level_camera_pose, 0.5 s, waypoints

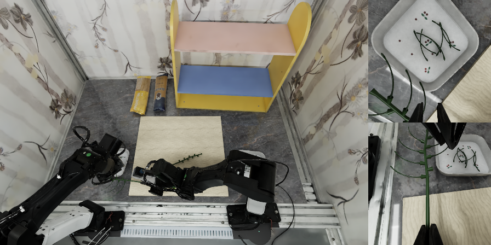R -186 832 247, -81 57 12, 14 -1 99, 4. L -309 808 294, -7 96 26, 80 -10 59, 16. Camera 894, -2 84 54, 100 3 0
R454708312419557512514499599004 L423702324493596526580490559016

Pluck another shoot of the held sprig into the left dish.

R453708312419557512514499599000 L421709321486598510580505560017
